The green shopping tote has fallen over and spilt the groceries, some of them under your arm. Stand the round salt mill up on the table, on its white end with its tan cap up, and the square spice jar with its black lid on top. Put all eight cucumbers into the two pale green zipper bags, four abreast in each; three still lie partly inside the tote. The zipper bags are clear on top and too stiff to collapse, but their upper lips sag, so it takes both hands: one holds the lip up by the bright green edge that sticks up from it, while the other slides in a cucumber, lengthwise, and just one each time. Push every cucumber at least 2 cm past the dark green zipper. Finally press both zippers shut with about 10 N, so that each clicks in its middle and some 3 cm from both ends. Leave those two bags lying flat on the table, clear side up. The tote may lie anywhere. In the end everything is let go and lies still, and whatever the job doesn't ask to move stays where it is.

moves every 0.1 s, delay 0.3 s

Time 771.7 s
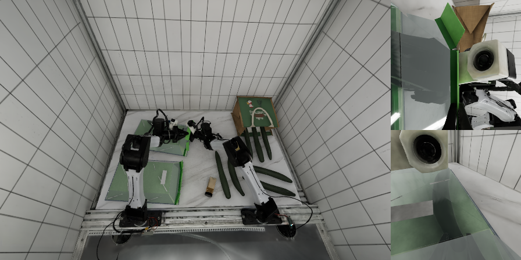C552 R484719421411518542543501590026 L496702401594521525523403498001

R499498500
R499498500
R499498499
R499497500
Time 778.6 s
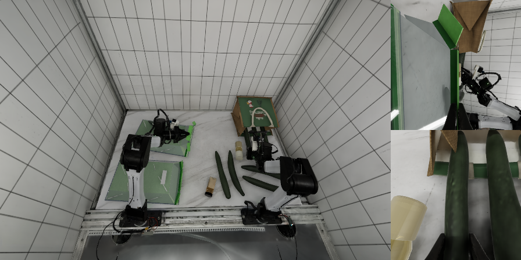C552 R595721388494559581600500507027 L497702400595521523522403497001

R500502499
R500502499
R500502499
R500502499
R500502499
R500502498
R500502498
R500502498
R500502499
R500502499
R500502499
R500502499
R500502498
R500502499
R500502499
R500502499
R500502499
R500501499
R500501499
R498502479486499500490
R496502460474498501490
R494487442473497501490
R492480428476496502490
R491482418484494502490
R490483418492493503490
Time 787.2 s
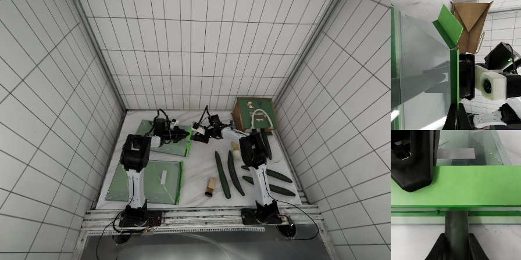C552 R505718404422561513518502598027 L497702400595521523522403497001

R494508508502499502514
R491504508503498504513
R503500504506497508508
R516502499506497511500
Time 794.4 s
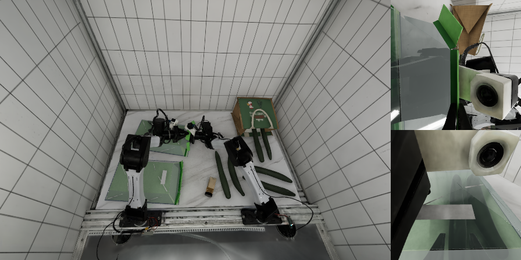C552 R482718410403517518518499598029 L496702401595521525522403496001

R502503500
R502504500
R502503500
R502503500
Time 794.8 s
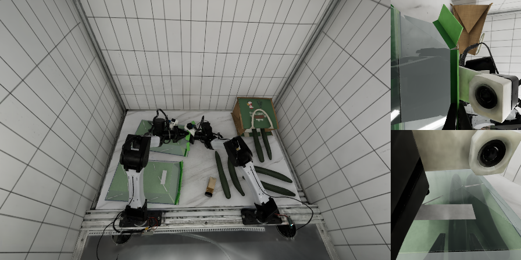C552 R481718410403517519519499598029 L496702400595521524522403497001

R502503500
R502503500
R502503500
R502503500
R502503500
R502503500
R502503500
R501503500
R501503500
R501503500
R501503500
R501503500
R501503500
R501503500
R514498493502497500500
R528494486505493502500
R552491482504495501500
R571486485503497500500
R580480489497511495500
R581474494492523492500
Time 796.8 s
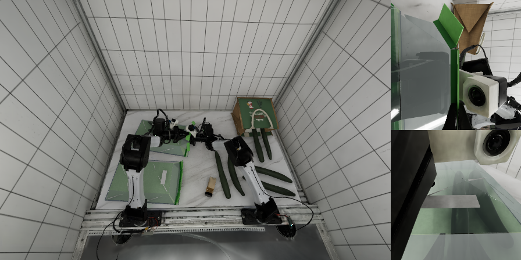C552 R485720407403517517517500598029 L496702400595521524522403497001

R562469479489533489509
R544462469489540487509
R528467452490540486517
R521476444489540486513
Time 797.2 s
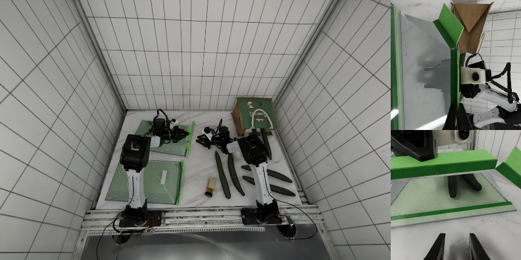C552 R512720402408525529532508594031 L497702400595521524522403497001

R529490436488540486514
R541500432487540485507
R553504430488539485506
R558504430489538485500
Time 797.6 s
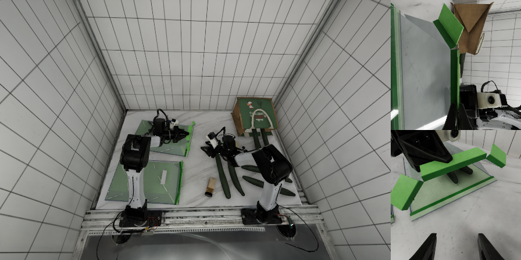C552 R519711382427543554563511577051 L497702400595521524522403498001

R561503432491536486500
R562503431493534487500
R562503432494531489500
R562502433495529490500
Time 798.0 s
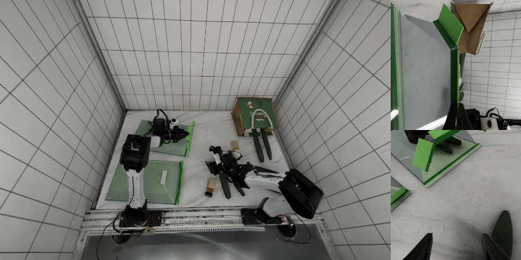C552 R529710356452557566584508554059 L497702400595521524522403498001

R562501436495529491500
R563498439497529491500
R545494452498522493500
R530493465498514494500
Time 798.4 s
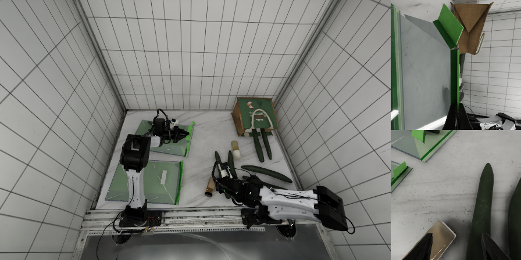C552 R539709331469565569593507536059 L497702400595521524522403498001

R523493485500511496500
R518491498502508498500
R515492504503506498500
R511492505503503497500
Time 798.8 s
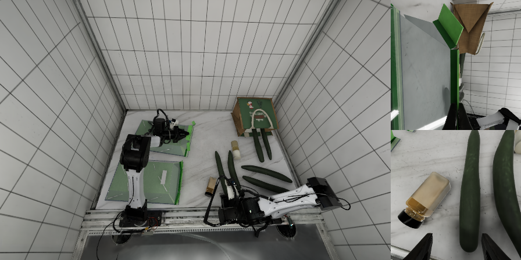C552 R546710313481572567597503525059 L497702400595521524522403497001

R509491504503501497500
R507491504503500497500
R506492504503500498500
R504493503503500499500
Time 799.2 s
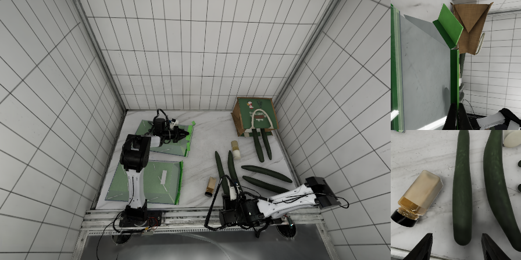C552 R549710312485572568598503519059 L497702400595521524522403497001

R503495502
R501497501
hold
hold
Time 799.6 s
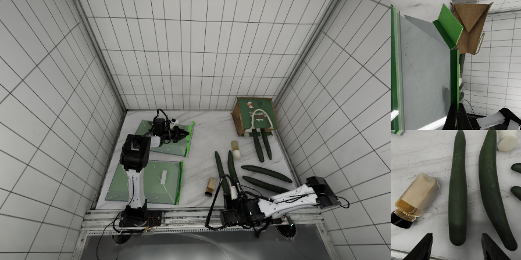C552 R551709313487571570598500518059 L497702400595521524522403497001

hold
hold
R485507506499495503500
R470514513498490505500
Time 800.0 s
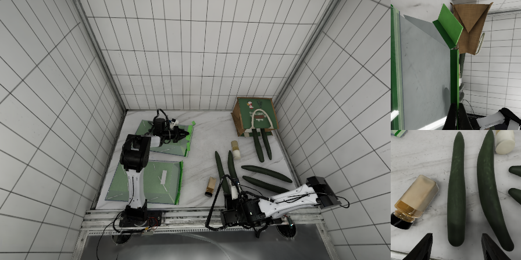C552 R551708313487570570598500518059 L497702400595521524522403497001

R471524528499491505500
R477532537500492503500
R486532530499495502500
R491529520499496501500
R492522509499496501500
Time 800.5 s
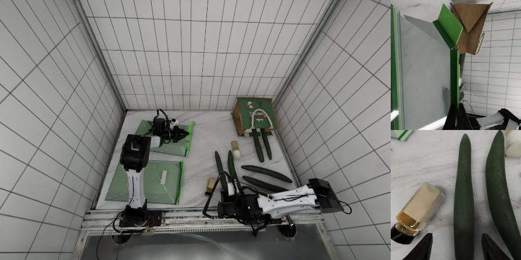C552 R547712320484569570598503519059 L497702400595521524522403497001

R497518505499498500500
R500513502498499500500
R502510501498499499500
R502509499
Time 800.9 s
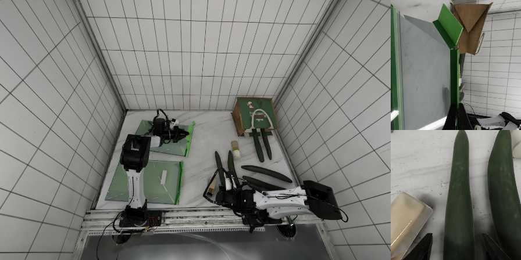C552 R548719327486569571598500518059 L497702400595521524522403497001

R502509498
R502509498
R502510498
R502509498497499499460
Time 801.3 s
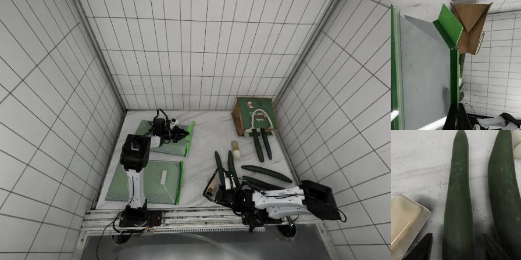C552 R548720328487569571598500518059 L497702400595521524522403497001

R501509498498499499460
R500507498498499499469
R500507498498499500475
R501507497497499499475
R501507497497499499475
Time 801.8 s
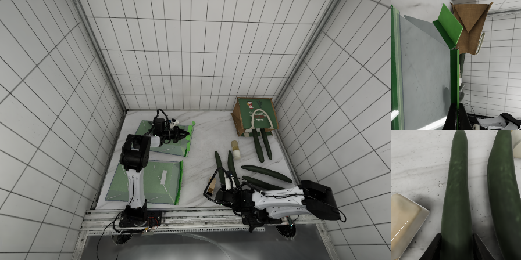C552 R548720328487569572598500518035 L497702400595521524522403497001

R501506496496499499490
R502506496496499499490
R502506496496499499490
R502506497497499499490
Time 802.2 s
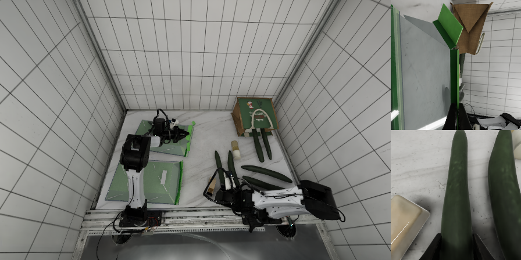C552 R548721329487568572598500518035 L497702400595521524522403497001

R510497492494497492490
R519487488492494485490
R508464490491485488490
R494444495492478493490
R486442516498469501490
